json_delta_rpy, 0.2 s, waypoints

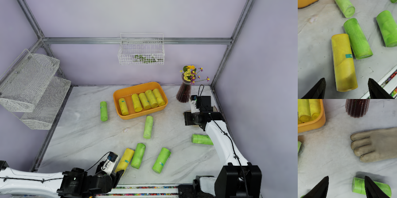R 336 -296 167, 55 4 -83, 7 -100 0, 58. L 100 96 88, 58 -45 -68, -55 -83 8, 66. Camera -114 -58 883, 63 -1 -77, -1 -100 0

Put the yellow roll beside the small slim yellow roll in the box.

{"right": {"position": {"x": -0.1, "y": 0.0, "z": -0.1}, "grip": 0.62}, "left": {"position": {"x": 6.9, "y": -5.6, "z": 3.8}, "rotation": {"roll": -3.4, "pitch": -0.8, "yaw": 2.2}, "grip": 0.70}}
